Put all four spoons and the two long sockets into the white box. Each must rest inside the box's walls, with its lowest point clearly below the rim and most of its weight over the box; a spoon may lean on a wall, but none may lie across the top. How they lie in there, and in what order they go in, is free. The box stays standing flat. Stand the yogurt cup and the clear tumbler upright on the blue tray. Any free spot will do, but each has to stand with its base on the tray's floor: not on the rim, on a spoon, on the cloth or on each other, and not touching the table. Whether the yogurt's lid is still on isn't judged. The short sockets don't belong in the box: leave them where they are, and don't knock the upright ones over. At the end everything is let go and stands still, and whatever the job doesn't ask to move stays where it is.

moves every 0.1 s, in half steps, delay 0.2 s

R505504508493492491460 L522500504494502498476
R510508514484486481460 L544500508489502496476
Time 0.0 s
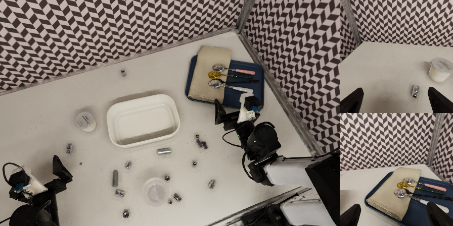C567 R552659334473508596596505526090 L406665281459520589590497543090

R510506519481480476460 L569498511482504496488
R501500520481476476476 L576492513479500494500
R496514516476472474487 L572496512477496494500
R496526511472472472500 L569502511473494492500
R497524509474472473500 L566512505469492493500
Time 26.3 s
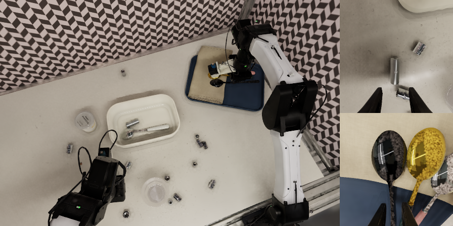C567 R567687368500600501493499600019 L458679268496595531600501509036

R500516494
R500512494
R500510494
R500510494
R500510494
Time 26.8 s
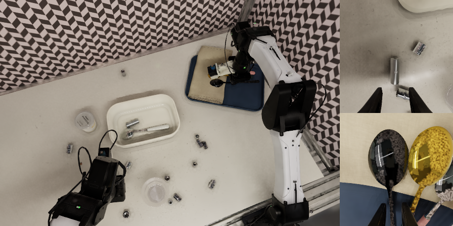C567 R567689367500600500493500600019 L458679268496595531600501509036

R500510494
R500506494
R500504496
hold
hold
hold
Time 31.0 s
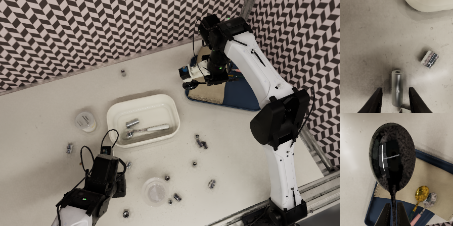C567 R535667351495600500484499599007 L457688272495595532600502509036

R418460457509502505494 L505516504
R418464457508502507494 L505516504
R419466459508504507494 L506514502
R420466464510504508494 L504506501
R417466465512504509494 L504502501
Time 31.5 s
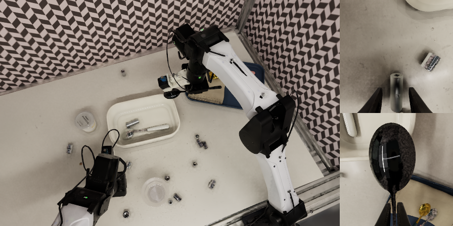C567 R519666341495600500482499598007 L457689272496595531600501508036

R415474464512504509494
R417480465510504508494
R416484469512502509494
R414488472513502511494
R417502471512504509494
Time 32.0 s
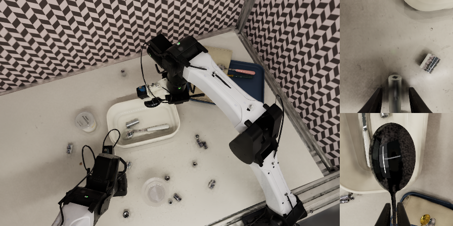C567 R502661332490599505480493598007 L458690273497595532600500508036

R414510472511504511494
R409512475513504511494
R408510477514504514494
R420534485512502509494
R433554492507502505494
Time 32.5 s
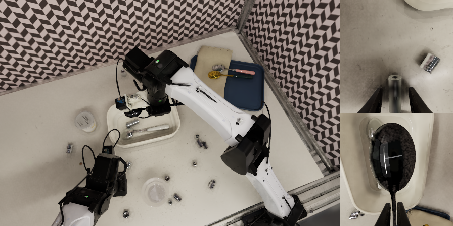C567 R487662323485599508479489597007 L458690273497595532600501508036

R447570499504502500494
R466560506
R477554511503504497494
R483544511
R486546510
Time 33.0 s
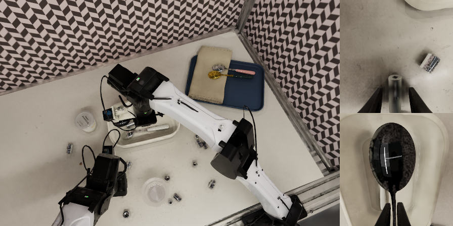C567 R480671320485599508478489597007 L458690273497595532600501508036

R488548508504502500494
R486530510506500502494
R480514514507500505494
R483518511507500503494
R488524508
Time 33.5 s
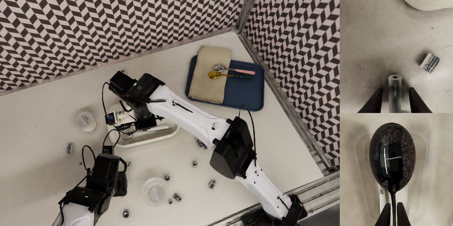C567 R480678320487599507478490597007 L458690273497595532600501508036

R489530507
R489530507504500500494
R488518508
R486512508
R489512507
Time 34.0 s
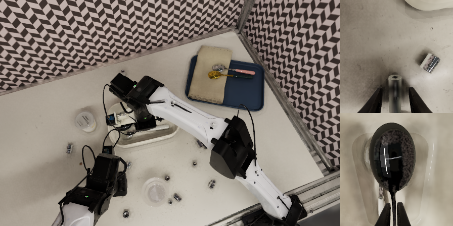C567 R479681320487599507478491597007 L458690273497595532600501508036

R489512507
R489514507
R489512507
R492512505
R493508502
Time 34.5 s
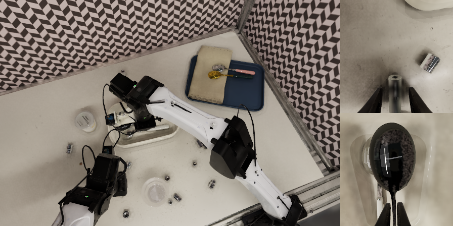C567 R479681321487599508478490597007 L458690273497595532600501508036

R495502502
hold
hold
hold
hold
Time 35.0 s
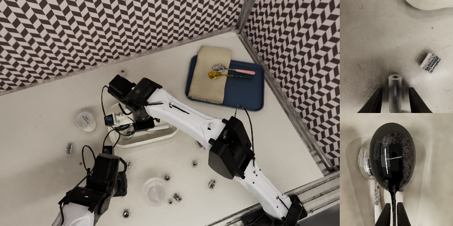C567 R478682321487599509478488597007 L458690273497595531600501508036

hold
R500500500500500500517 L499498502500502500464
R500498500500500500517 L499498502500502500464
R500500500498500499513 L499498502500502500485
L499498502500502500485
L499498502500500500485
R503500497 L499498502
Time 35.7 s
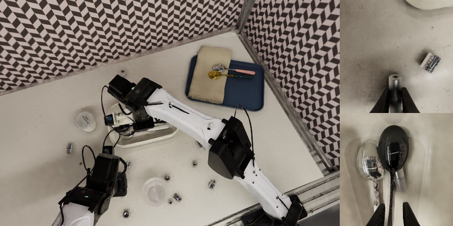C567 R477682322486599510478488597023 L458690273497595531600501507016

R505492498
R505484498
R522448510500506500500 L502454505
R541416522503510499500 L504410508
R561416531501512498500 L509386522
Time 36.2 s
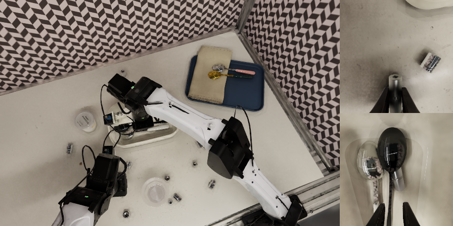C567 R477680321486599509478488597023 L458690272497595530600501507016

R579426540501512496500 L513376535507500498490
R592438540500512494500 L515390529
R592436539501508496500 L518414532
R589430537503504499500 L521428540
R586432534503502499500 L526442550
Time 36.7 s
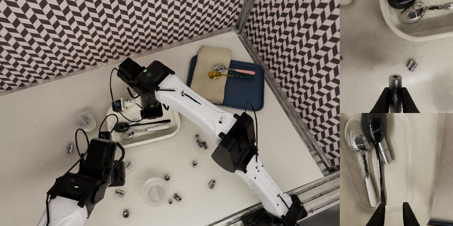C567 R489673329490599509487490599023 L459669280497595532600501507016

R585442536 L532460559
R587452535503498499500 L533470566
R586458534503498499500 L534476570
R583456535 L536484575
R583458535506498502500 L536488575
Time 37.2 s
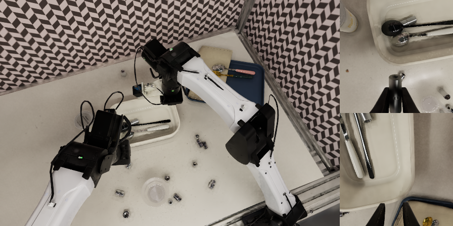C567 R506668339493599508491491599023 L465662294497595531600501506016

R581458534505498504500 L537492578
R577458539507498505500 L536502575
R576460541509496505500 L536512575
R575462539507496505500 L535518573
R573462538507496505500 L533532566
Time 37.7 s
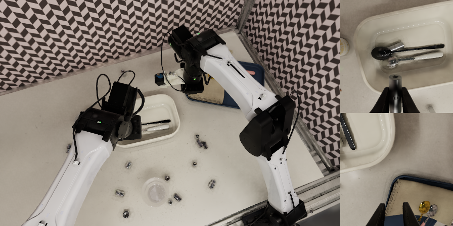C567 R523667347495600508495492600023 L471663311497595530600501506016

R573462538507496505500 L530544558
R573462538507496505500 L527552553
R573468538507496505500 L521548540
R573476538505496504500 L518540526506498500490
R572486535 L515532516507498498490
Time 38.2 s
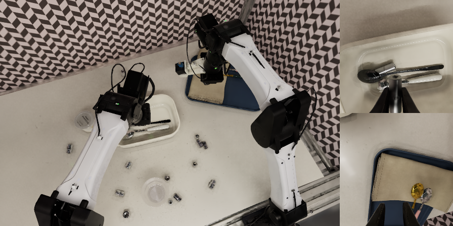C567 R539665357495599511498489599023 L476674322497596528600502507016

R572496537501496503500 L515524518509498499490
R572512535499498502500 L515518523511498498490
R573524533497498501500 L515520523509498499490
R571530533500500500500 L513522516507498498490
R567530538 L512522515506498500490
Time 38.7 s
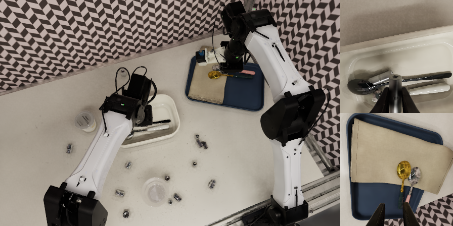C567 R555665365495599513501487599023 L476679323497596529600502506016

R559528537504500500500 L512518513506498500490
R540526530 L512512513506498500490
R526530522502498501500 L513512511506498500490
R516530519502498501500 L512512509
R513528516502500501500 L512512509
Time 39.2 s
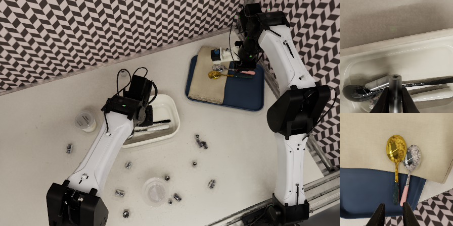C567 R567671371497599513505487599023 L476681324496596529600502507016

R511532511 L512510509
R515536506496502499500 L512508509
R516534504 L510508508
R516532504 L510510508
R516526504496500499500 L508508507
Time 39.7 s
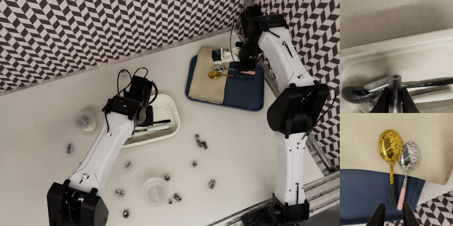C567 R568675373497599514505486599023 L477682324496595530600502507016

R516524504 L506506507
R514526503496502499500 L503504503
R511516504 L499500502
R509508503
R507500503
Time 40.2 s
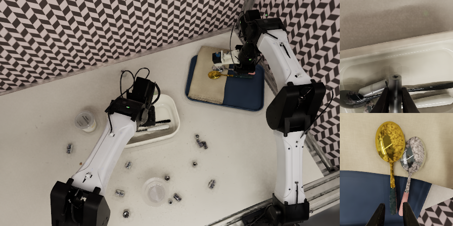C567 R569680373497599512506489599023 L478683325496595532600502507016

R507500503
R507500503
R507500503
R508500501
R506500500
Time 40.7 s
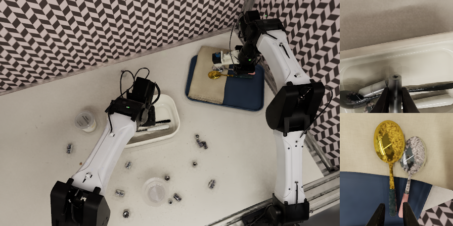C567 R569680374497599512506488599023 L478683325496595532600502508016

hold
hold
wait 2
R499516497 L498500499498500499515
R499528497496500499500 L498500499498500499515
R498532499 L500500500500500500512
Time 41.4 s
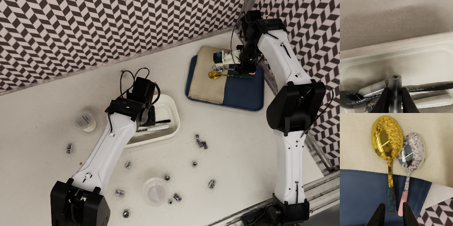C567 R570681374498599512507488599023 L478683325496595532600502508017

R498522506500500500500
R499526504
R497530501496500500500
R497532501
R497530501
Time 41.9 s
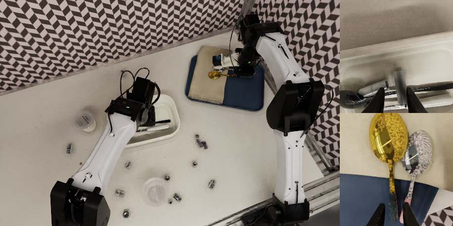C567 R571685374498599510507490599023 L478683325496595531600502508030

R497524503
R497518501
R498514499
R498508499
R497504501
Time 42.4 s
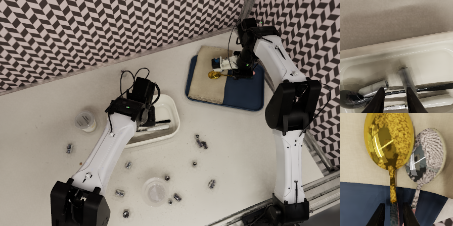C567 R571689374498600509507491599023 L478683325496595531600502508030

R497504501
R498504499
R498504499
R498504499
R498504499
R498502499
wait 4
